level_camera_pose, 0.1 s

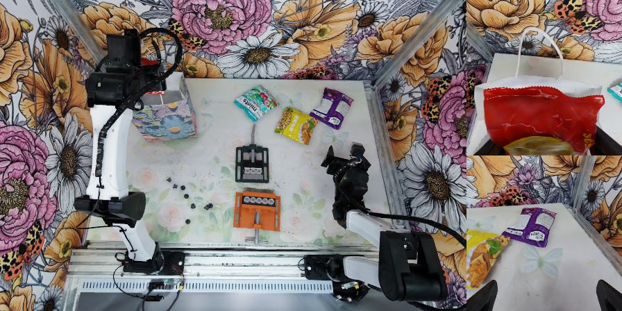R 402 795 311, 27 27 92, 96 -6 -27, 93. L -237 577 457, -7 72 69, 100 0 10, 69. Camera 912, 1 94 35, 100 -1 0
R601699328527527592596494473093 L441644364493572569600500510069

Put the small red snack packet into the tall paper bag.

L439642366494569572600500508068
